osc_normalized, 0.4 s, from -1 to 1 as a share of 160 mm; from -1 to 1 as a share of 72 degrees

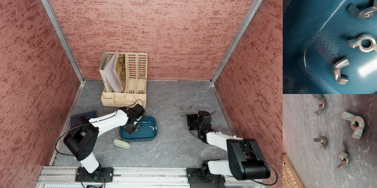R 338 -266 68, 79 15 -59, -58 -11 -81, 13. L 258 137 67, 24 13 -96, -68 -69 -26, 23. Camera -135 51 896, 63 0 -78, 1 -100 0

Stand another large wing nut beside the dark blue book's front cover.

[0.000, 0.000, 0.000, 0.000, 0.000, 0.000, 0.69, 0.013, 0.032, -0.137, 0.011, 0.007, 0.004, 0.50]
